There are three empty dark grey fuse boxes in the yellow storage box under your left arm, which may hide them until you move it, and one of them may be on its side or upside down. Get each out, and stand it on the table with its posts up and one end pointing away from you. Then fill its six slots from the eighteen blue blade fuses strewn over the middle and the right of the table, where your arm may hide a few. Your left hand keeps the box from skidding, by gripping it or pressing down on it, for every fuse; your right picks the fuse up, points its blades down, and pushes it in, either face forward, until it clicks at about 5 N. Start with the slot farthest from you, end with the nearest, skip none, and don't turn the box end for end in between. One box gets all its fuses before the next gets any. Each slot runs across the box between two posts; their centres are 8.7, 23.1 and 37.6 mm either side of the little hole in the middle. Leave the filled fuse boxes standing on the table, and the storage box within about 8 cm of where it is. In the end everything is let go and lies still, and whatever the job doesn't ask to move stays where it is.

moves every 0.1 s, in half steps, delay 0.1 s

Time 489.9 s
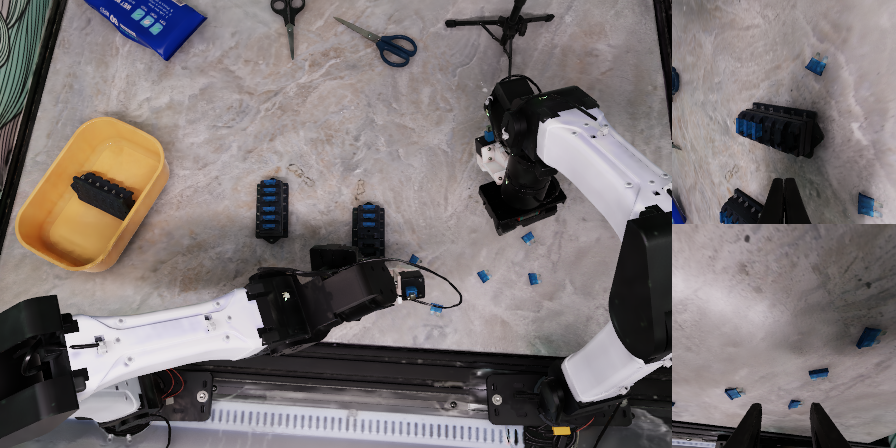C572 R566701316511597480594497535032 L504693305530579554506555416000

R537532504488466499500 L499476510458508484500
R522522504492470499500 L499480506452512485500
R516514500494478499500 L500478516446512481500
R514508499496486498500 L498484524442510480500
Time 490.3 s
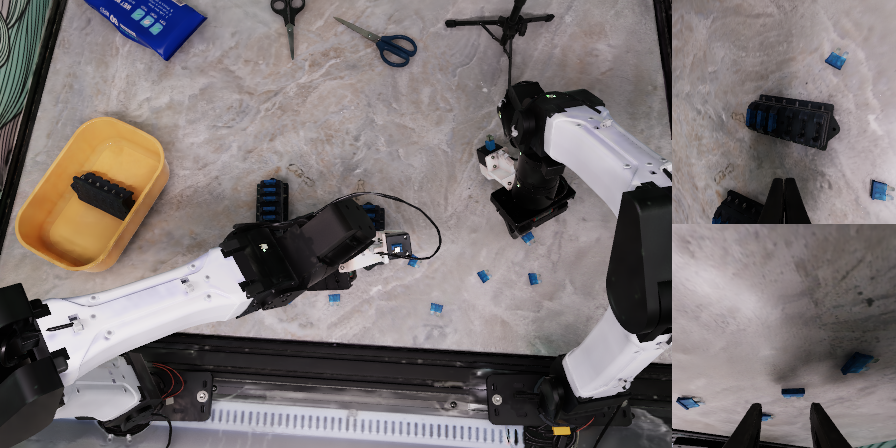C572 R571706317514596477588499548032 L501690312534585540513538408000

R512504497496492500500 L499498512438514482500
R510502495496494500500 L501502506436516482500
R510502495 L502498504436516480500
R510502495 L507492505436514478500
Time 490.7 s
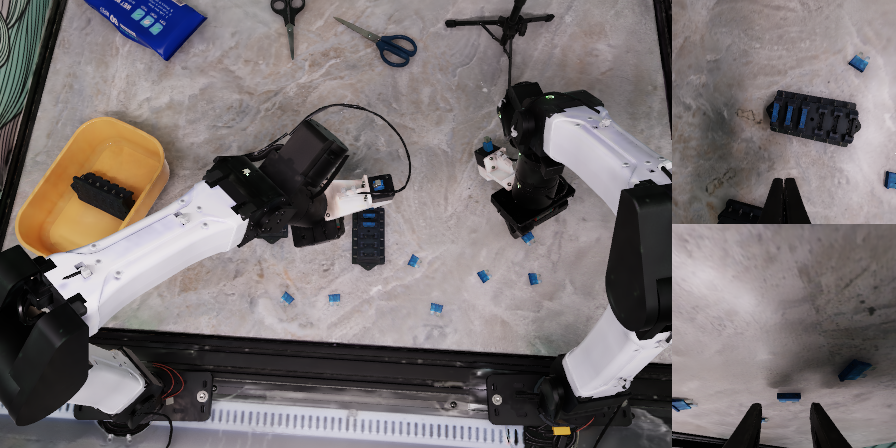C572 R572706317514596478586499551032 L498690321540590517517512402000

R508502495 L521496508435514476500
R505502493 L531502509435512476500
R503500494 L541508510433512476500
R502500496 L545508510433510476500
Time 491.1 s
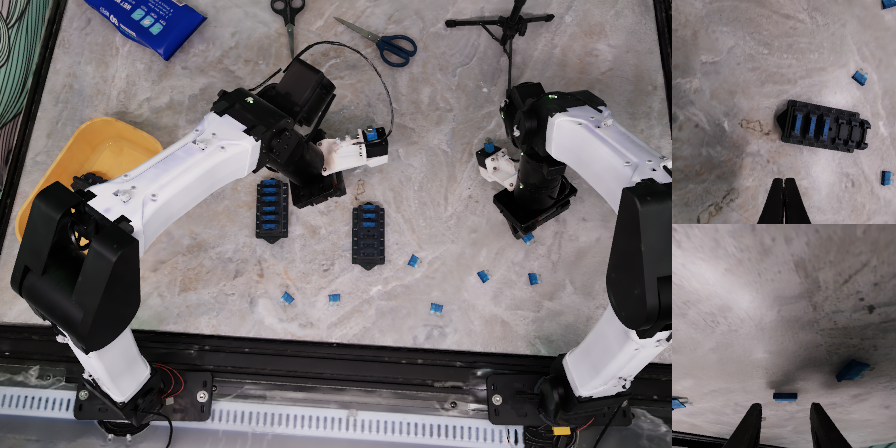C572 R573707317515596477585500553032 L500693331547588493515484402000

L543506508435508476500
L538504500440506478500
L526494481452506483500
L521498466464504485500
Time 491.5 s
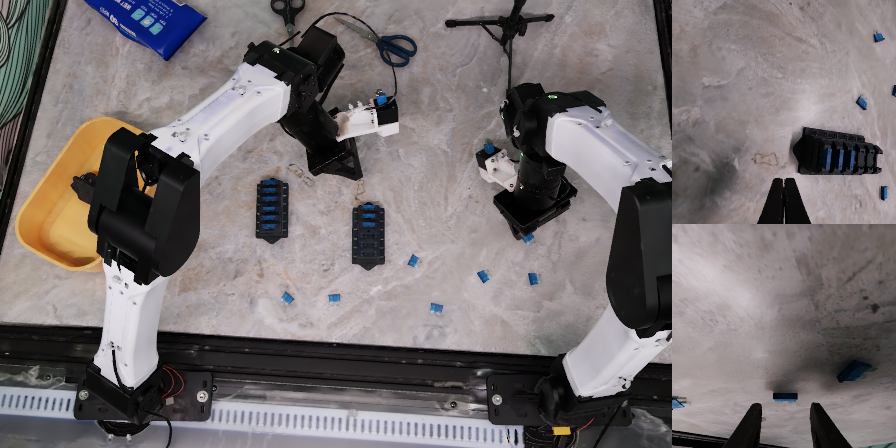C572 R573707317515596477585500553032 L506699339553580472512460409000

L518498458471504487500
L521500466477504488500
L517510468481502490500
L515510468483502492500
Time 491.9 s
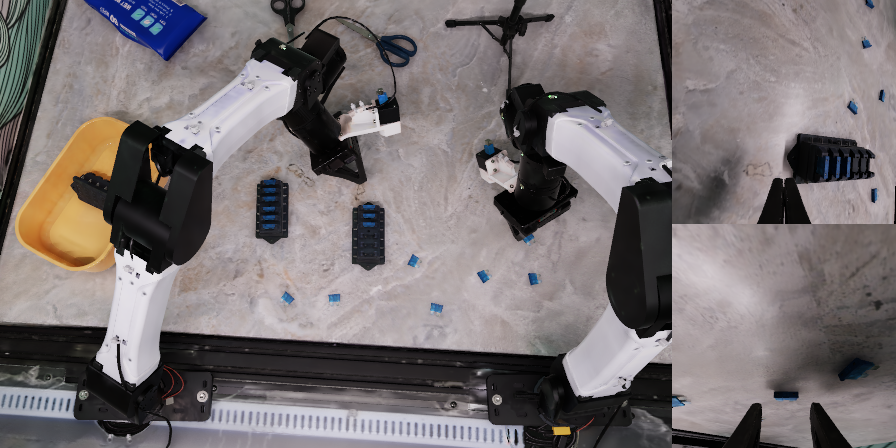C572 R573707316515596476585500553032 L507701337555576465511453413000

L517506470487502491500
L518502474487502491500
L519502472489502491500
L519504470487502491500
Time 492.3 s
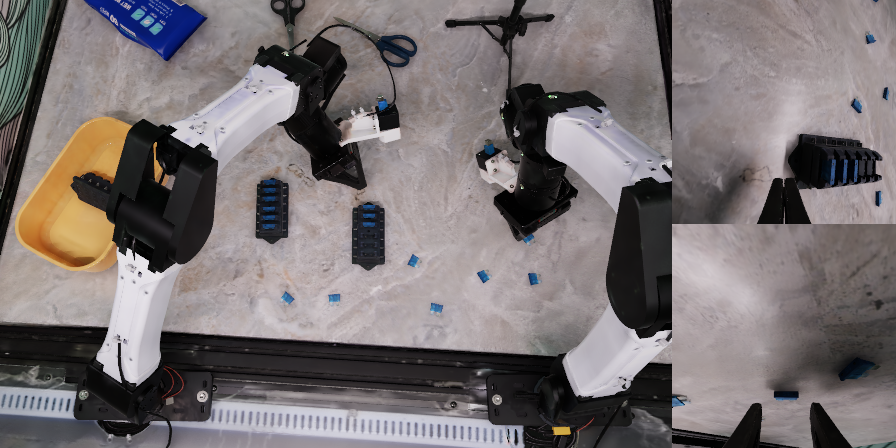C572 R573707316515596476585500553032 L507703336555576464510452413000

L515504470487502491500
L518498474489500491500
L516496476489500491500
L516492476489500491500
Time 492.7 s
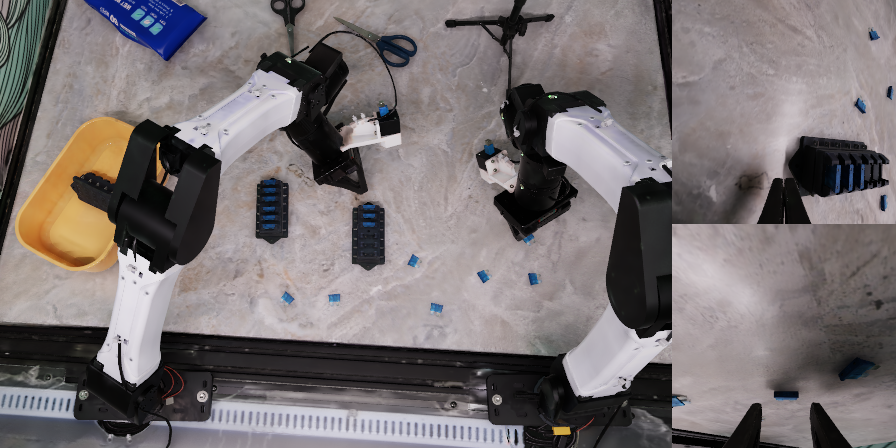C572 R573707316515596476585500553032 L508706335555576464510451413000

L516488478489500491500
L516486478489500491500
L514484479489502491500
L514484477487502491500
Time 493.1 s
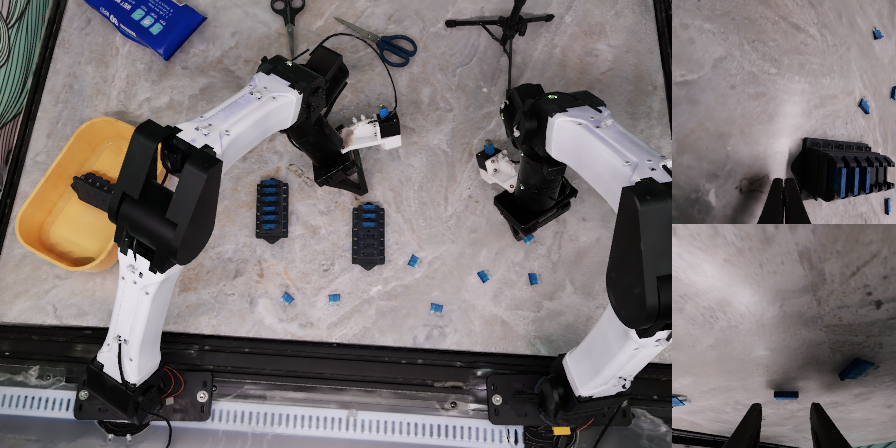C572 R573707316515596476585500553032 L508707335555576464510451413000

L514484477487502491500
L512486479489502493500
L506488483492500497500
L503492490494500499500
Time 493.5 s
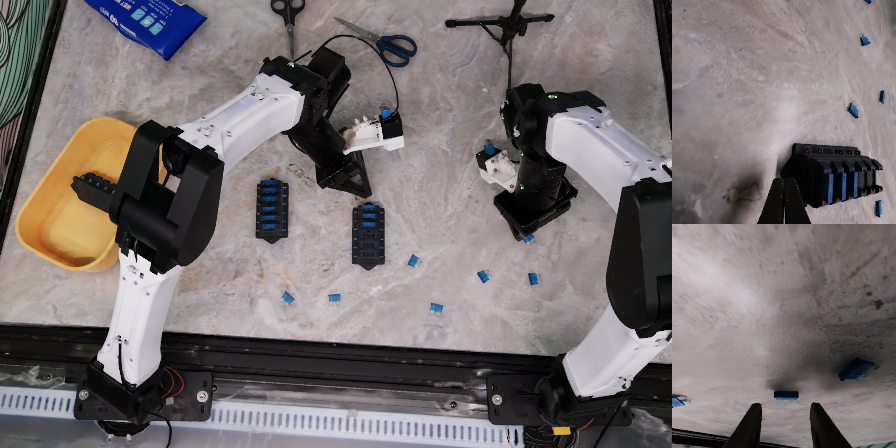C572 R573707316515596476585500553032 L510705333557573461508448415000

L500496496
hold
hold
hold
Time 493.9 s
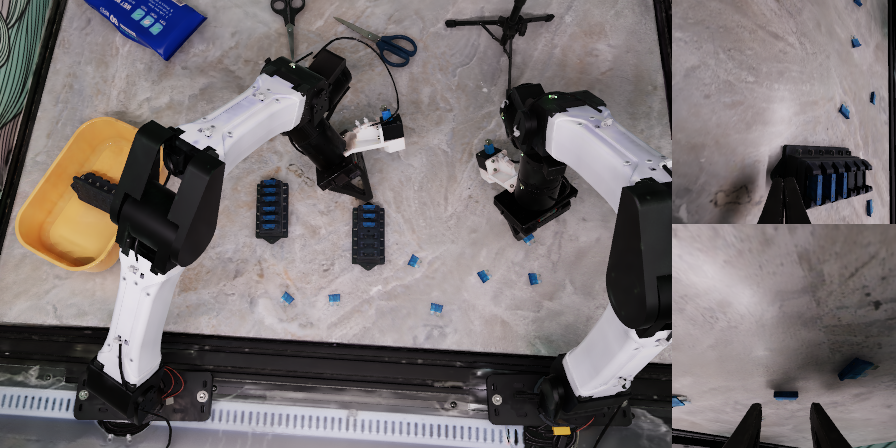C572 R573707316515596476585500553032 L510705332557571459508446416000

L498500504
L498500504
L498500504
L500500504
L500500504
L500500504
L500500504
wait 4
R500502500 L500502500
R500504500 L502502498500500500500
R500508500 L504502496498500498500
R500514500 L505502493
R500516500 L507504491496502496500
R500518500 L509506489496502496500
R500518498 L509508489494502497500
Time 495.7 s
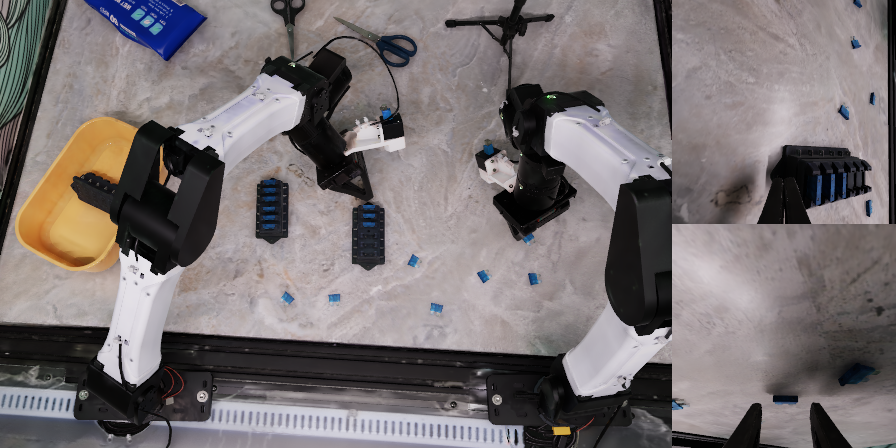C572 R573708317515596476585500553032 L510704332557571459508446416000

R500516496 L507512487494502499500
R499514494 L507516487492502499500
R500510496 L507518487492502499500
R501510494 L507518487492502499500
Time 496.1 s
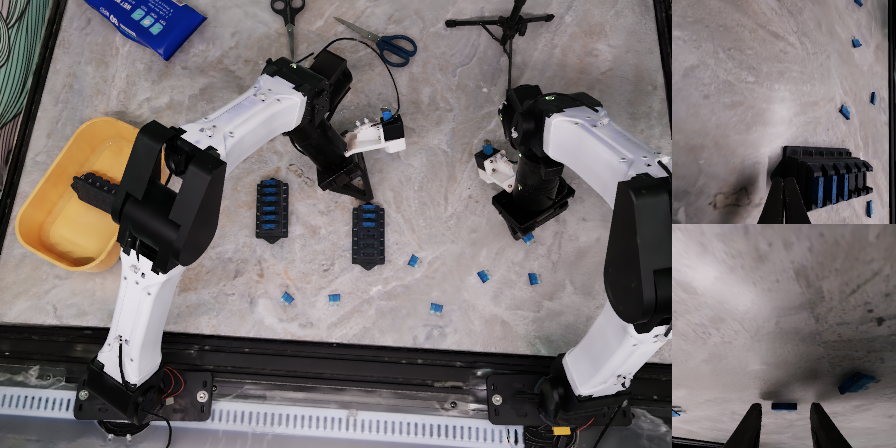C572 R573709317515596476585500553032 L510705331557571459508445417000

R501510494 L505516487492502499500
R499510494 L505514487494502499500
R499506494 L507512487494502499500
R500504498 L507510489494502499500
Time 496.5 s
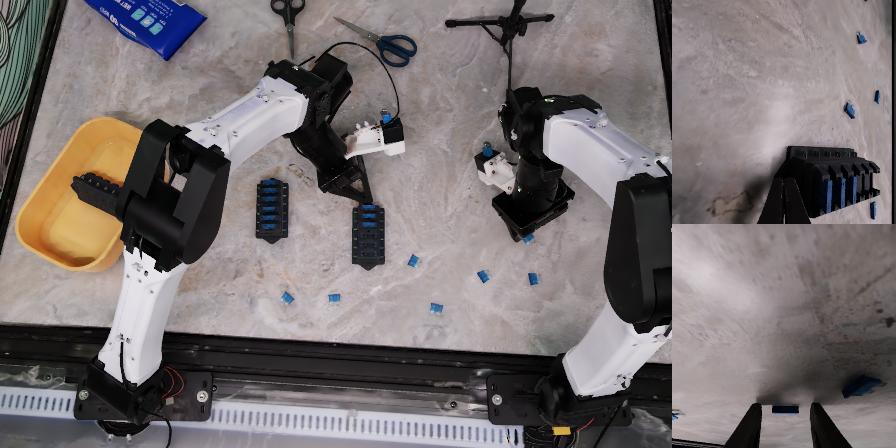C572 R573709316515596476585500553032 L510707331556571458508444417000

L507510489494502499500
L505510489494500499500
L505506489494500499500
L505506489494502497500
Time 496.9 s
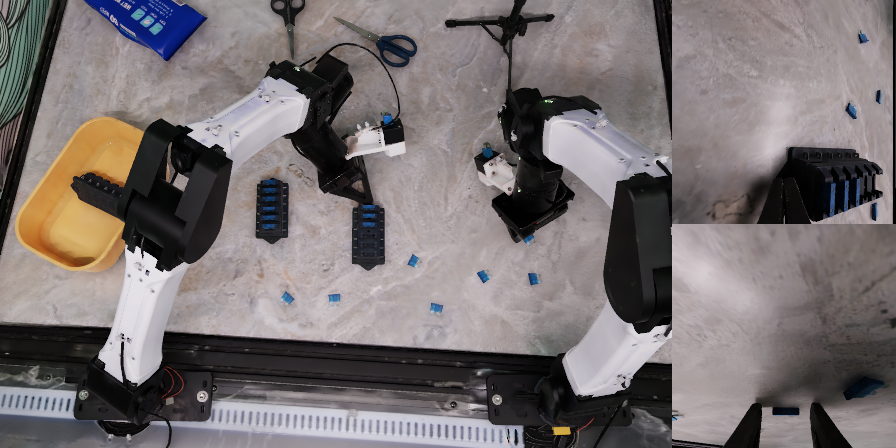C572 R573710316515596476585500553032 L510708331556571457508444418000

L505506489
L499512492496500500500
L494518497501500506500
L492518497501502506500
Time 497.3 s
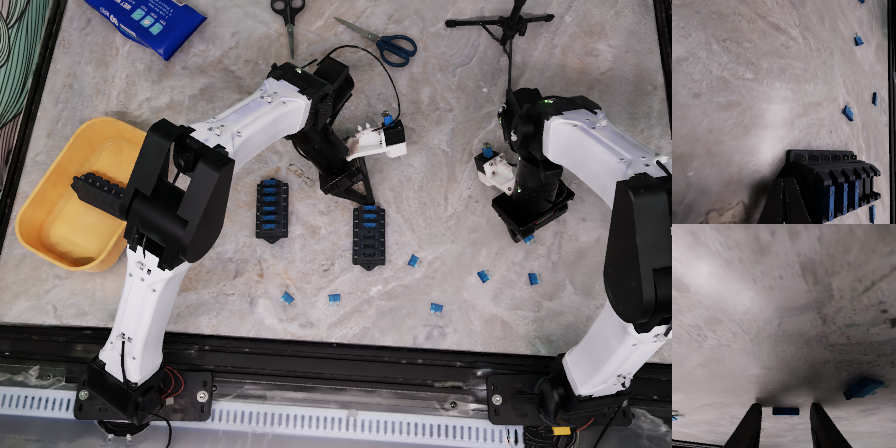C572 R573710316515596476585500553032 L511708330557569456508442419000

L488522499501502508500
L486528499501502510500
L482532500503502512500
L482532500503502512500
L480538500503502514500
L478544500504502516500
L476544500504502516500
L476544502504502516500
L476544500504502516500
L478544500504502516500
L478542500504502516500
L476542500504502516500
L478542500504502516500
L478542500504502516500
L478542500504502516500
R500496500 L478542500504502516500
R500492500 L478542500504502516500
R500488500 L478542500504502516500
R500484500 L478542500504502516500
R500486500 L478542500504502516500
R500486500 L478542500504502516500
R500486500 L478542500504502516500
R500488500 L478542500504502516500
R500490498 L478542500504502516500
R500494500 L478542500504502516500
R500498502 L478542500504502516500
R498502502 L478542500504502516500
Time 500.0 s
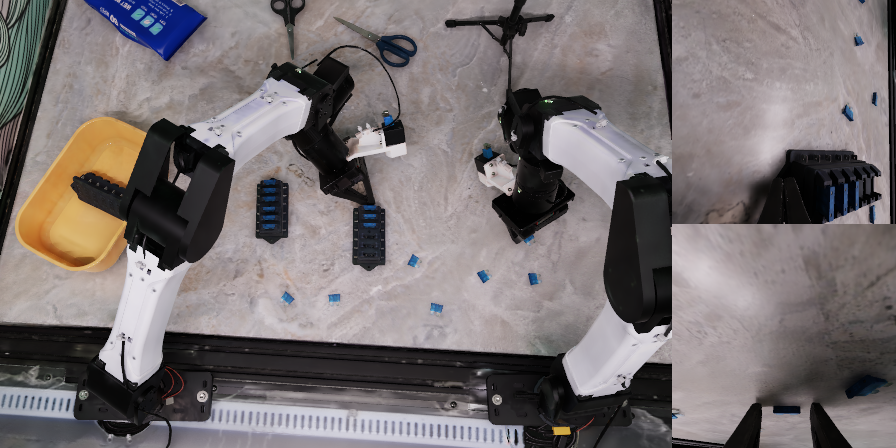C572 R573710316515596475585500553032 L511708330557569456508442419000

L478542500504502516500
R500504502 L478542500504502516500
R500504502 L478542500504502516500
R500504502 L478542500504502516500
L478542500504502516500
L478542500504502516500
L478542500504502516500
L478542500503502514500
L478542500504502516500
L478542500504502516500
R500502500502500500475 L478542500504502516500
R500502500502500500475 L478542500504502516500
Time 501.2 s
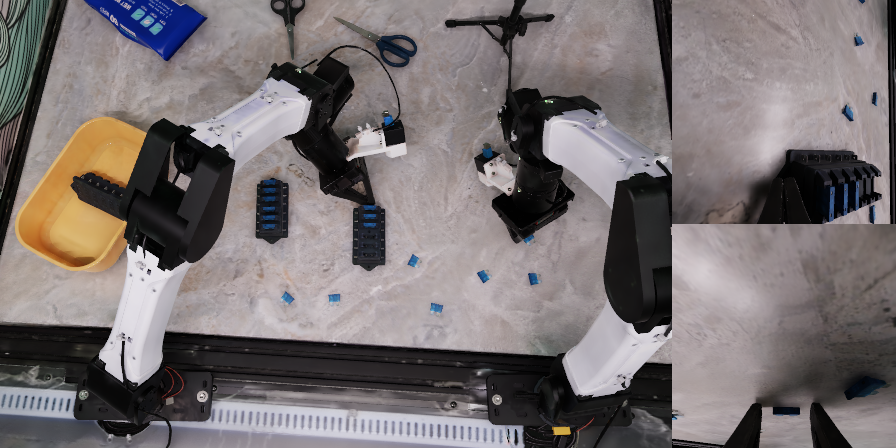C572 R573710316516596476585499553026 L511708330557569456508442419000

R496502498500500502488 L478540500504502516500
R496502496500500502491 L478542500504502516500
R496502496500500502491 L478542500504502516500
R496502496500500502491 L478542500504502516500
R494494497504502504490 L478542500504502516500
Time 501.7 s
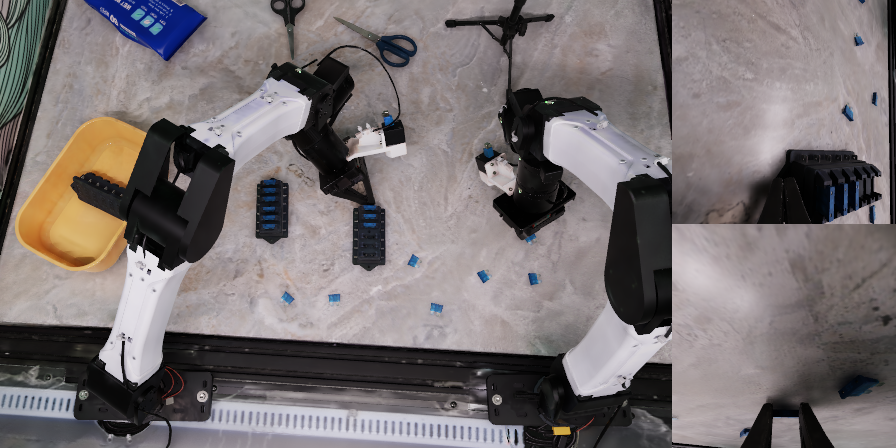C572 R574710317516596477585498553017 L511708330557569456508442419000

R492488497508504503490 L478542500504502516500
R483468496521508508490 L478542500504502516500
R476448496531512511490 L478542500504502516500
R460430502546516514490 L478542500504502516500
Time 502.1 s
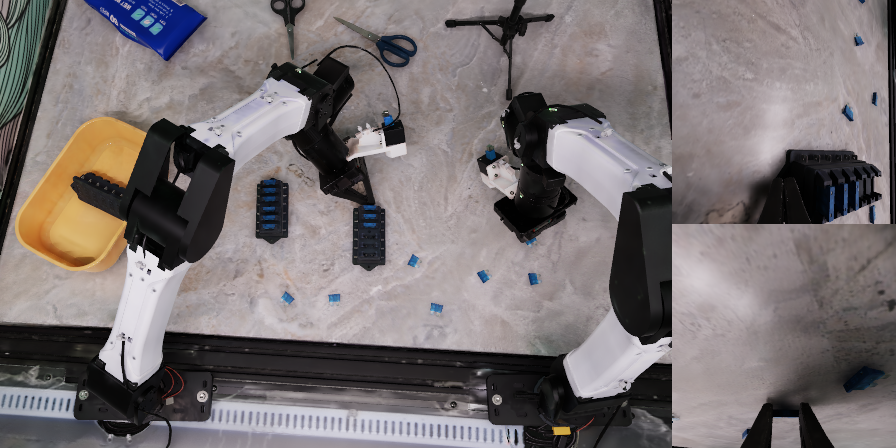C572 R574709315515597481586497551017 L511708330557569456508442419000

R446424507552518515490 L478542500504502516500
R426432503552518515490 L478542500504502516500
R418438500552518517490 L478542500504502516500
R411446499550520517490 L478542500504502516500
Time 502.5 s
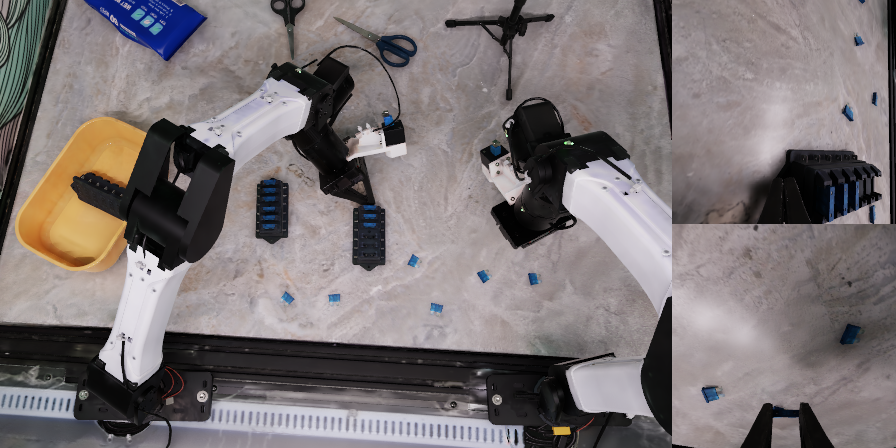C572 R566698313509599505589490544017 L511708330557569456508442419000

R412448501550522517490 L478542500504502516500
R433458509540522514490 L478542500504502516500
R435462512540524514490 L478542500504502516500
R431460511544526514490 L478540500504502516500
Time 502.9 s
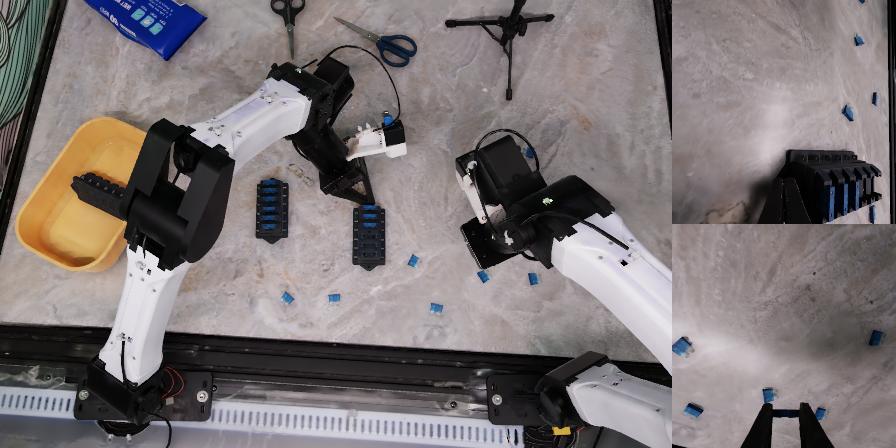C572 R553693310502597524592488538017 L511708330557569456508442419000

R437462510541522512490 L478542500504502516500
R429458511546522514490 L478542500504502516500
R427456515548526515490 L478542500504502516500
R435460516544524514490 L478542500504502516500
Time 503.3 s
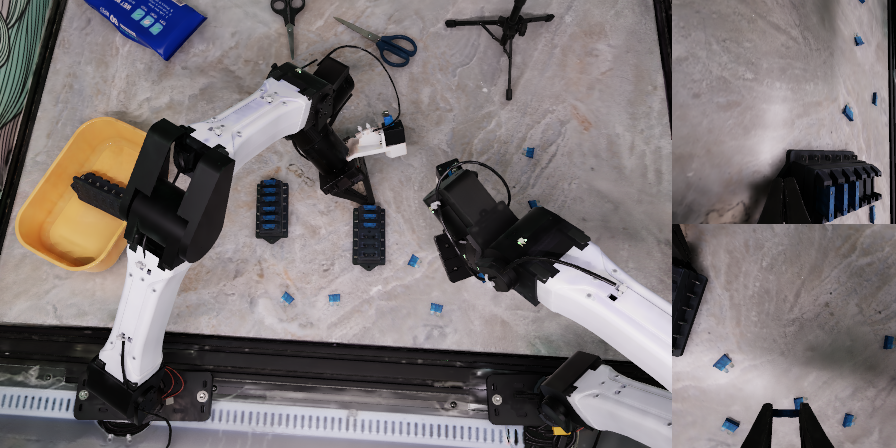C572 R543690308501592539594486531017 L511708330557569456508442419000

R429460517548524517490 L478540500504502516500
R426460519552528517490 L478540500504502516500
R437466518546524516490 L478542500504502516500
R430468519548526517490 L478542500504502516500
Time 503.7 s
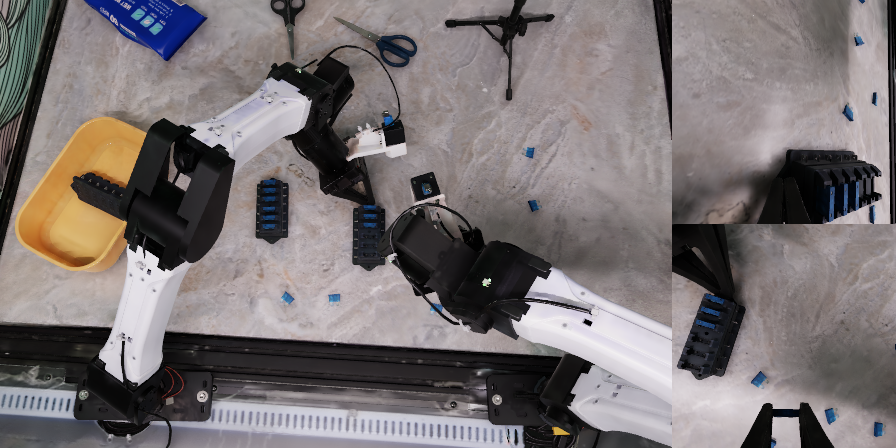C572 R532688306500584555596485524017 L511708330557569456508442419000

R426460523554528521490 L478542500504502516500
R418460524562528522490 L478542500504502516500
R412456525567526528490 L478542500504502516500
R423450534569528531490 L478542500504502516500
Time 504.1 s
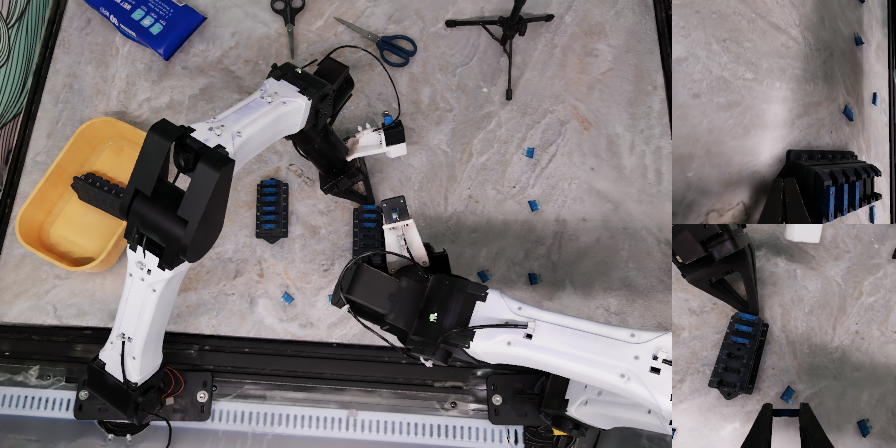C572 R522690305503571570597482514017 L511708330557569456508442419000

R431450537570528533490 L478542500504502516500
R445456538561524532490 L478542500504502516500
R455464537555520529490 L478540500504502516500
R469476533543516526490 L478542500504502516500
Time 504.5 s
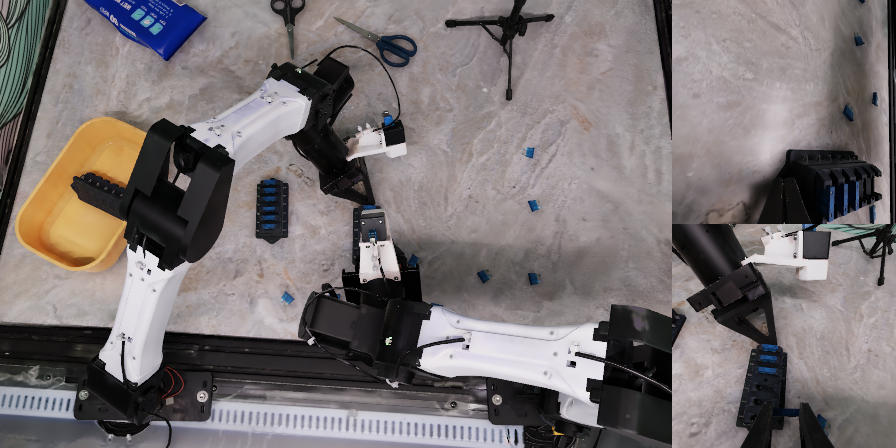C572 R514690309505552586599487501017 L511708330557569456508442419000

R479490528530510519490 L478540500504502516500
R486492519521506514490 L478542500504502516500
R488494517517504510490 L478542500504502516500
R488494517515504509490 L478542500504502516500
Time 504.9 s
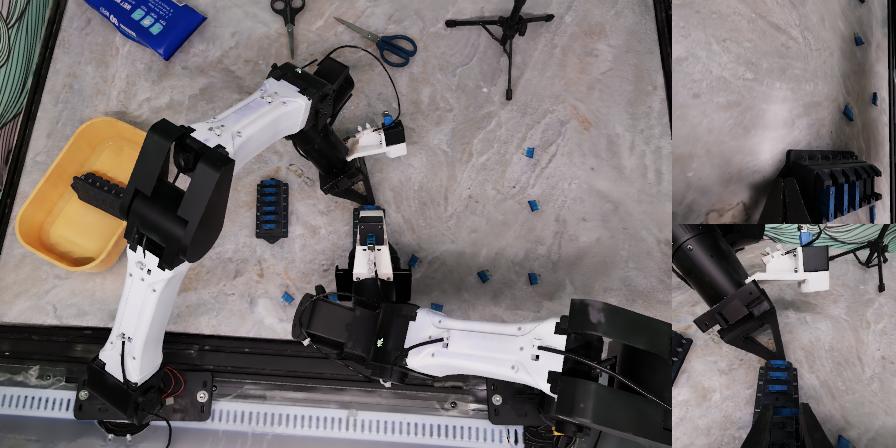C572 R512692311505543590600495497017 L511708330557569456508442419000

R492498517513504505490 L478542500504502516500
R493494515510504503490 L478540500504502516500
R495494513510504503490 L478540500504502516500
R495496513510502501490 L478542500504502516500
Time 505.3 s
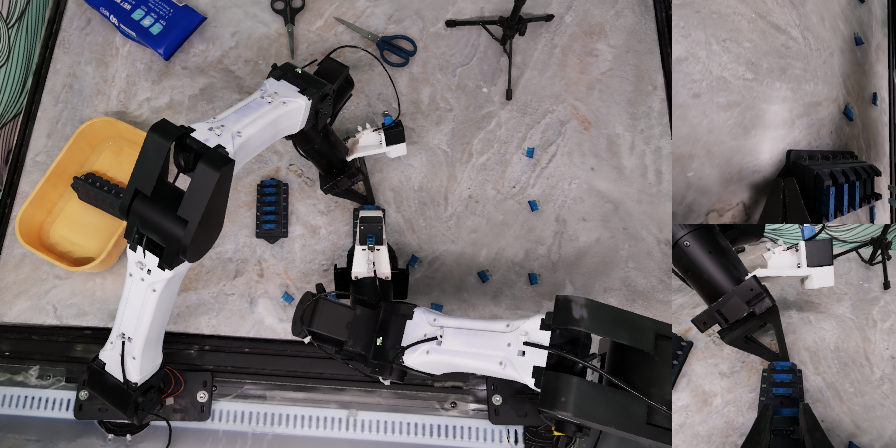C572 R511694312505542591600497496017 L511708330557569456508442419000

R495496511510502501490 L478542500504502516500
R495496511510502501490 L478542500504502516500
R495494509510504501490 L478542500504502516500
R495492509510504501490 L478542500504502516500
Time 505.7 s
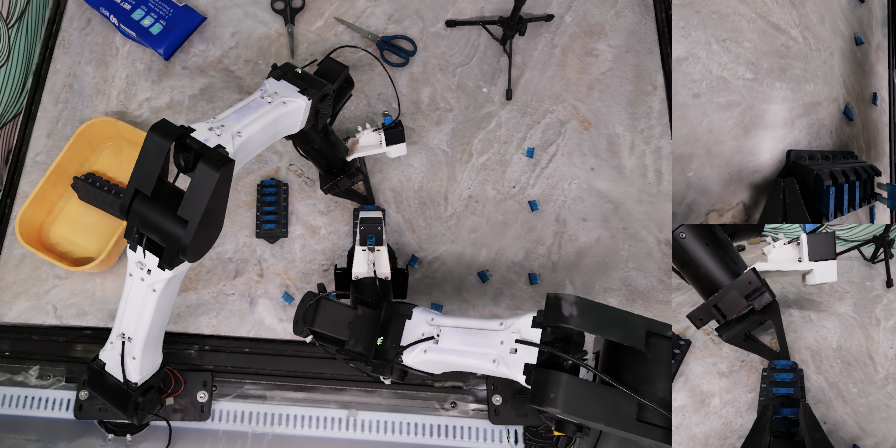C572 R511695313504541591600497497017 L511708330557569456508442419000

R497490508510504501490 L478540500504502516500
R497486508510504503490 L478540500504502516500
R497484508510504503490 L478540500504502516500
R497484508508504501490 L478542500504502516500
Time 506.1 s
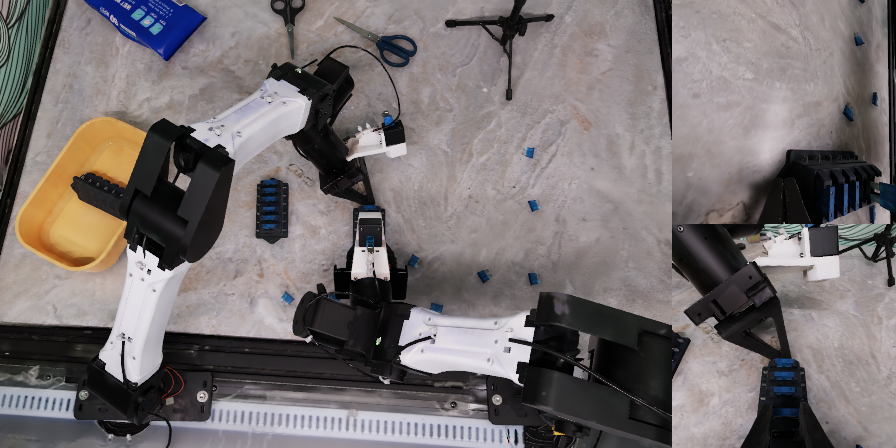C572 R511696313504541591600497497017 L511708330557569456508442419000

R497484508508504501490 L478542500504502516500
R497486506508502501490 L478542500504502516500
R495488507506502501490 L478542500504502516500
R494490505 L478542500504502516500
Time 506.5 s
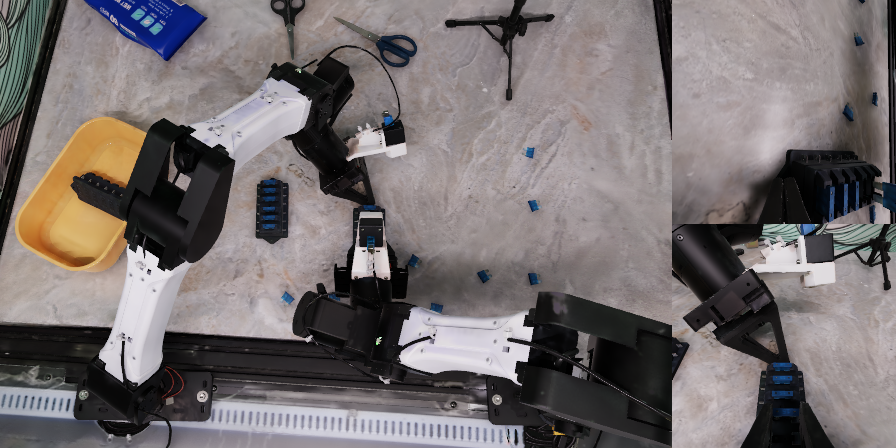C572 R511695314505539592600497495017 L511708330557569456508442419000

R496494502 L478542500504502516500
R496496500 L478542500504502516500
R496498500 L478540500504502516500
L478542500504502516500
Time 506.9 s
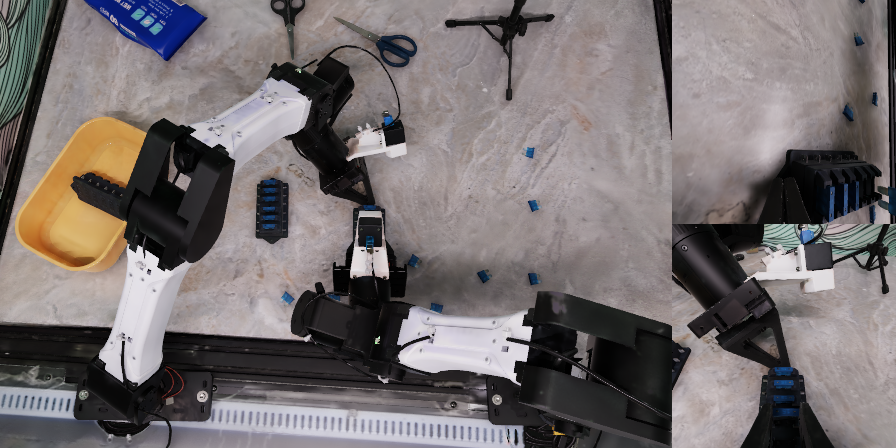C572 R511695314506537593600497495017 L511708330557569456508442419000

L478540500504502516500
L478542500504502516500
L478540500504502516500
L478542500504502516500
R500504498 L478542500504502516500
R498506498 L478540500504502516500
R500510498498498498490 L478540500504502516500
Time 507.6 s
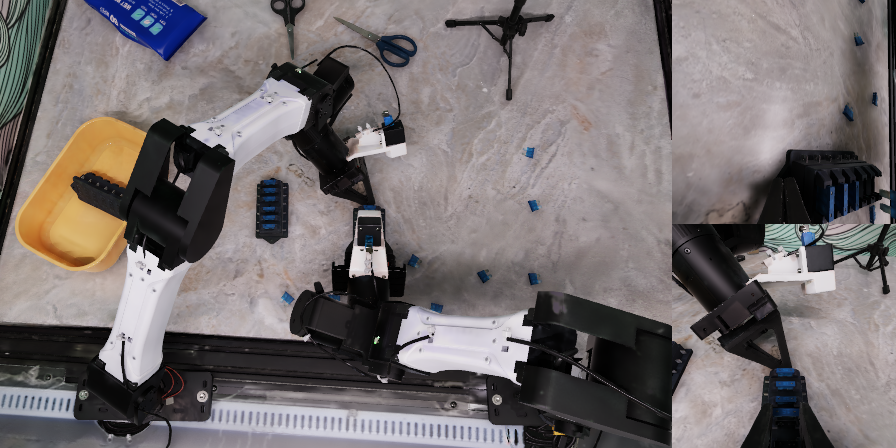C572 R510694314506537593600498495017 L511708330557569456508442419000

R500512498498498496490 L478542500504502516500
R500512498 L478542500504502516500
R502516498498498496490 L478540500504502516500
R502516498 L478542500504502516500
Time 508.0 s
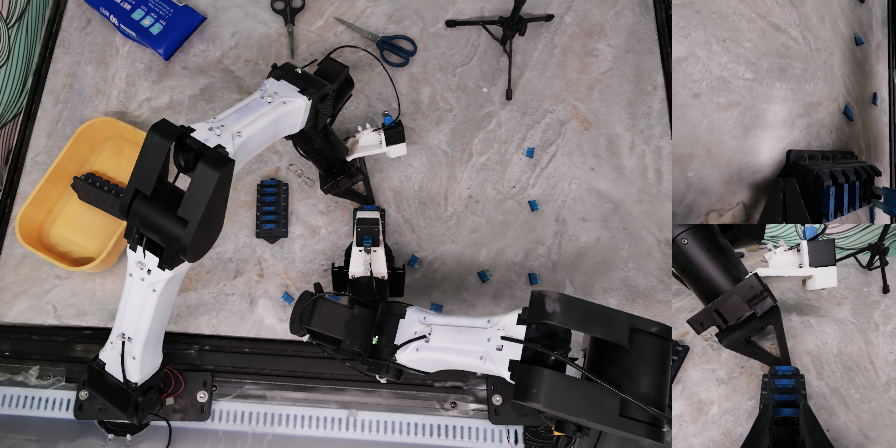C572 R511696314506538592600496495017 L511708330557569456508442419000

R502516496496498496490 L478542500504502516500
R502518496496498496490 L478542500504502516500
R502520496494498497490 L478542500504502516500
R502518496494498499490 L478542500504502516500
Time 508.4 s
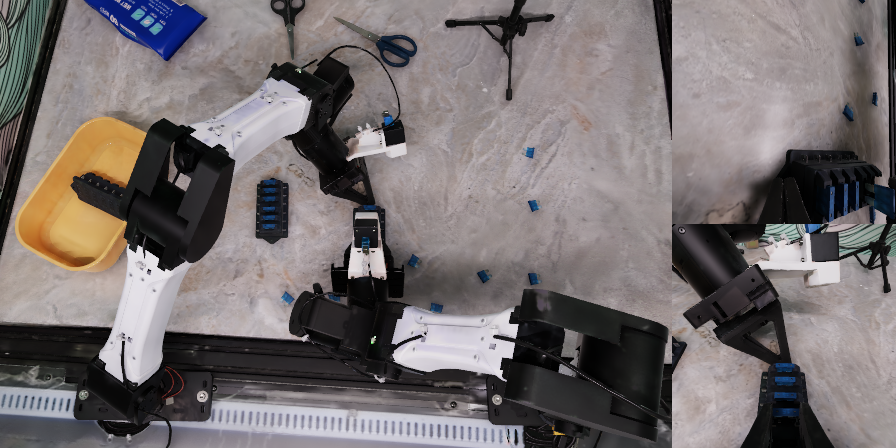C572 R511697314507538592600494495017 L511708330557569456508442419000

R502516496494498499490 L478542500504502516500
R500514496494498501490 L478542500504502516500
R500514496494498501490 L478540500504502516500
R500514496494498501490 L478540500504502516500
R500514496494498501490 L478542500504502516500
R502512496494498501490 L478542500504502516500
R502512496494498501490 L478542500504502516500
R502512496494498501490 L478540500504502516500
R502512498 L478540500504502516500
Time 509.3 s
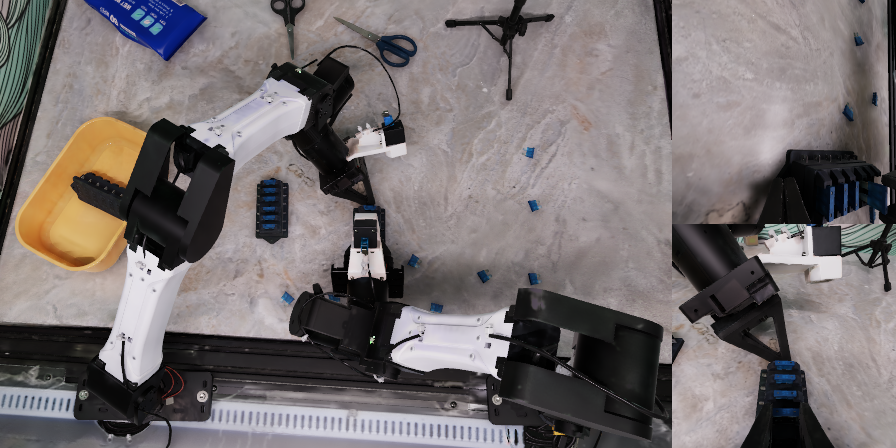C572 R511698314507538592600493495017 L511708330557569456508442419000

R502510498 L478542500504502516500
R502510496 L478540500504502516500
R502510496 L478542500504502516500
R502508498 L478542500504502516500
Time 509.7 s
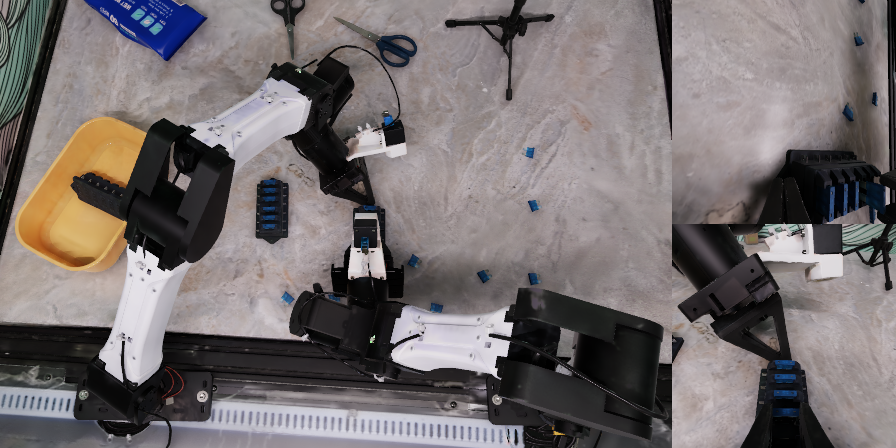C572 R511698314507539592600494496017 L511708330557569456508442419000

R502506498 L478542500504502516500
R502506498 L478542500504502516500
R502506498 L478542500504502516500
R502504498 L478542500504502516500
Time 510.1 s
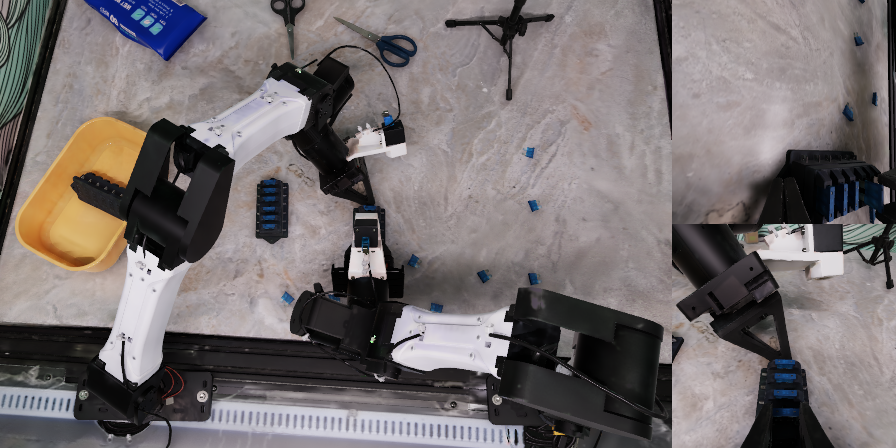C572 R511698314506539592600494496017 L511708330557569456508442419000

R502504498 L478540500504502516500
R502504498 L478542500504502516500
R502504498 L478542500504502516500
R502504498 L478542500504502516500
R500504496 L478542500504502516500
R497506494500498502490 L478542500504502516500
R495506494 L478542500504502516500
R493504495505498506490 L478542500504502516500
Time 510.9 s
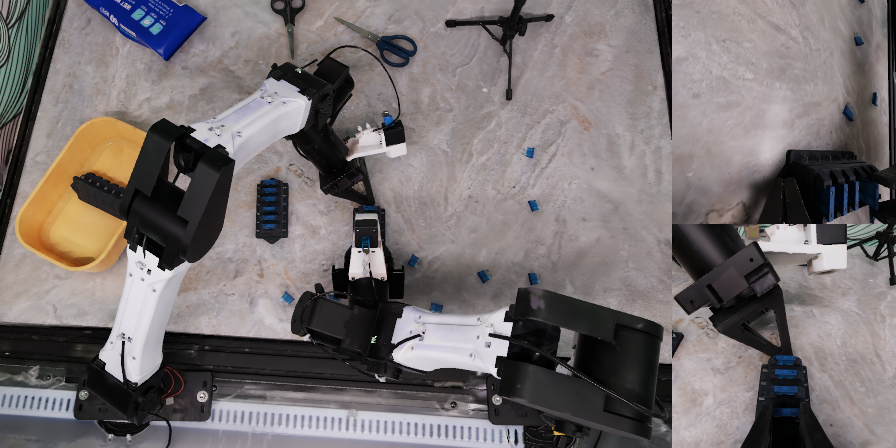C572 R511699314505540591600495496017 L511708330557569456508442419000

R493506495505498506490 L478542500504502516500
R493506495505498506490 L478542500504502516500
R491506495 L478542500504502516500
R491506495 L478542500504502516500
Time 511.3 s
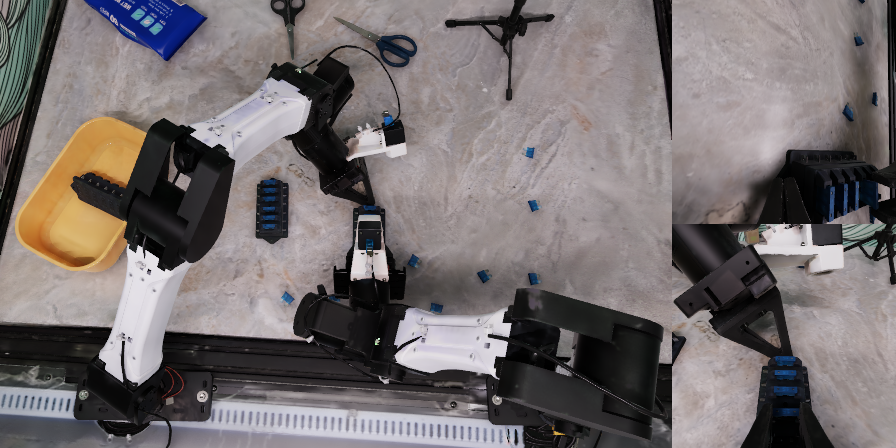C572 R511699314504539592600498496017 L511708330557569456508442419000

R491506495 L478542500504502516500
R491506495 L478540500504502516500
R491506495 L478540500504502516500
R491506495 L478542500504502516500
R491506495 L478542500504502516500
R491506495 L478542500504502516500
R491506495 L478542500504502516500
R494504497502500502490 L478542500504502516500
R494500499504500504490 L478542500504502516500
R496496502508502503514 L478542500504502516500
R496492504511504505500 L478542500504502516500
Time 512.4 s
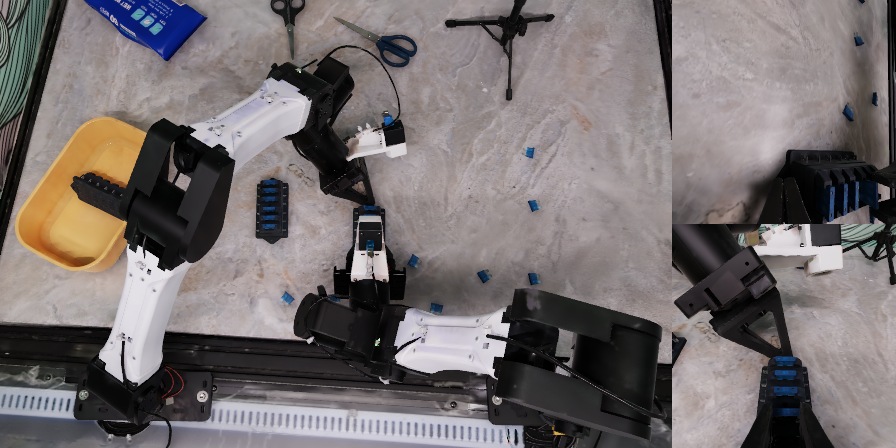C572 R511700314504538592600498496018 L511708330557569456508442419000

R496490504510504503509 L478542500504502516500
R497474506513506507500 L478542500504502516500
R495458507515506509500 L478542500504502516500
R495442507515506511500 L478540500504502516500
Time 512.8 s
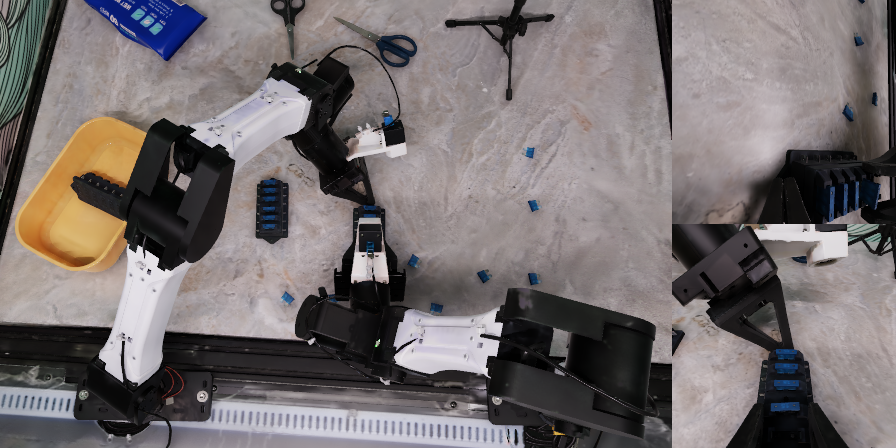C572 R511702313504540592600498497029 L511708330557569456507442419000

R497424506513506509504 L478542500504502516500
R497406506513506507500 L478542500504502516500
R507408505509506507500 L486512503505500508500
R514418503505506508500 L497484506508500501500
R526434497498506504500 L505458510509500493500
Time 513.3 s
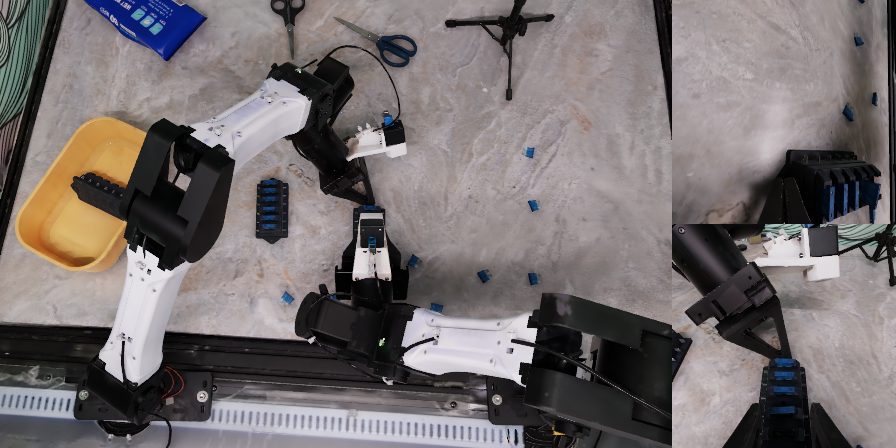C572 R511696313503542591600498498032 L511708330557569456507442419000

R547446491488506503500 L501452514513500493500
R569452489478508504500 L500446516517500490500
R560456492482508506500 L500444516517500490500
R569466487478506502500 L498428520521500488500
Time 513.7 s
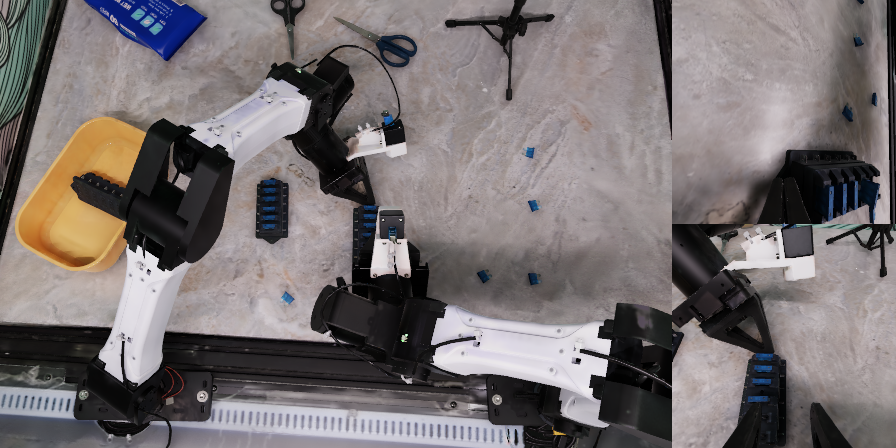C572 R518691310503552585600499497032 L511708330558569456507442419000

R574476481472504499500 L494414525525500487500
R567478485478504498500 L494418523525500487500
R571472485476504498500 L487420515529500491500
R574478481470500497500 L479426508532500497500
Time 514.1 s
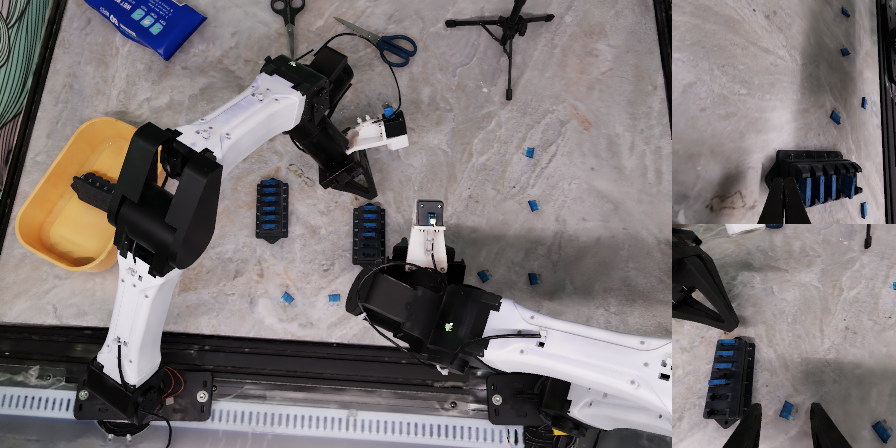C572 R529690307504567574600500495032 L511701331560570460505447415000

R563478486478500496500 L479438506528500497500
R553478489476498496500 L478442498538498500500
R545482491469494495500 L473448487549498503500
R538480500461494496500 L467452475559496508500
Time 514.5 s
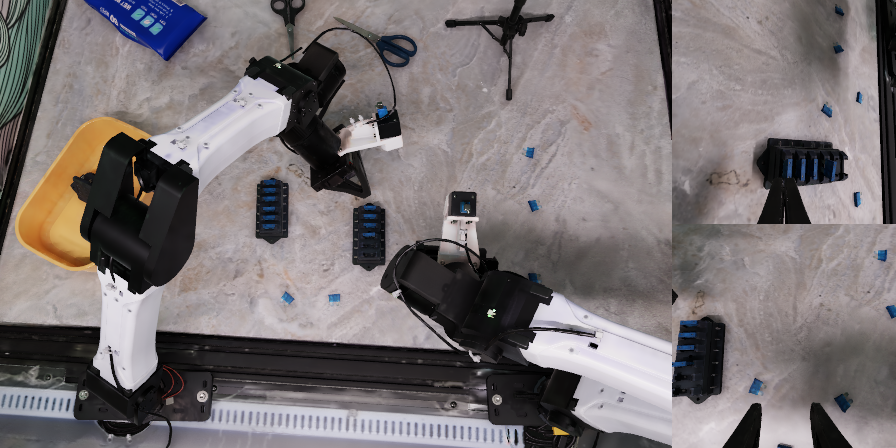C572 R539690303506580560600498493032 L507696329559574467506456411000

R523468510462494500500 L478448482567496507500
R507466511462490502500 L487454487571496507500
R507474509460488500500 L487464491569494507500
R511480507458488498500 L485470493569490507500
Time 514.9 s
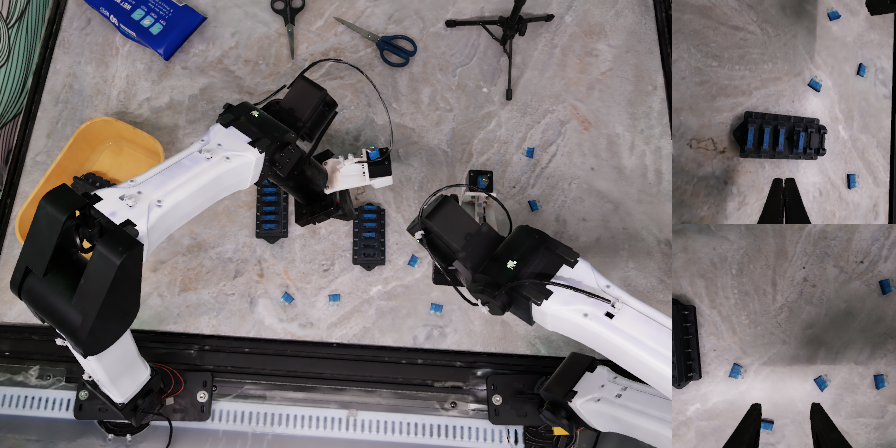C572 R544690303506593537600497491032 L502693319553584485506479402000

R513478509458488498500 L485468495569488507500
R511478509460488500496 L492464497571488505500
R513478509462488500500 L498464498571488505500
R511478507472488499500 L511472493571486503500
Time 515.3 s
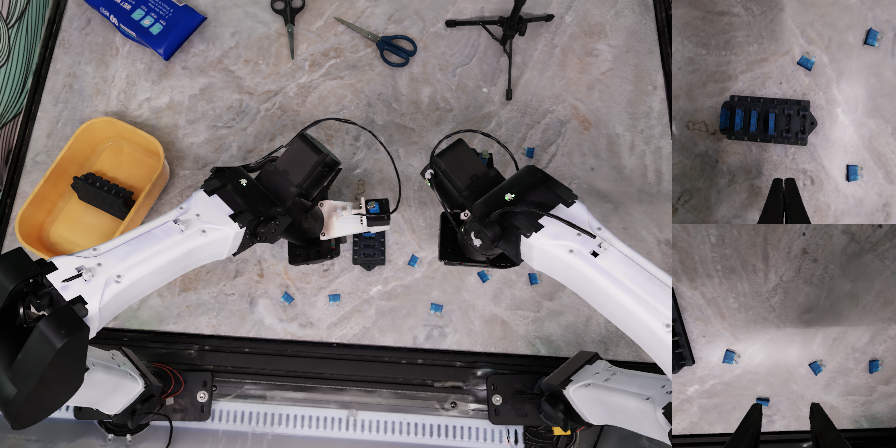C572 R545690304504599510600497492030 L499694310546589507505506400000

R511478505482488498500 L521478488571484503500
R509478505494488497500 L529482485570484501500
R509478509504490496500 L533480489570482497500
R508478515508492495500 L525468512555480491500
